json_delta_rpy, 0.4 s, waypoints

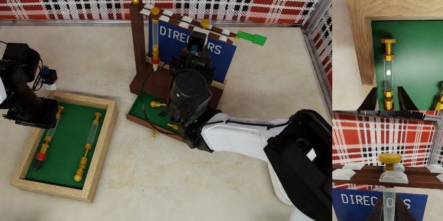R 446 -108 247, 94 -33 7, -33 -94 -1, 14. L 315 286 92, 7 -2 -100, -20 -98 0, 26. Camera -6 0 755, 47 -4 -88, -2 -100 3

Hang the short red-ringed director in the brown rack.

{"right": {"position": {"x": 16.2, "y": 33.5, "z": -4.9}, "rotation": {"roll": -1.5, "pitch": 1.6, "yaw": -0.3}, "grip": 0.00}, "left": {"position": {"x": -0.2, "y": 0.0, "z": 0.2}, "rotation": {"roll": 0.0, "pitch": 0.1, "yaw": 0.0}, "grip": 0.29}}
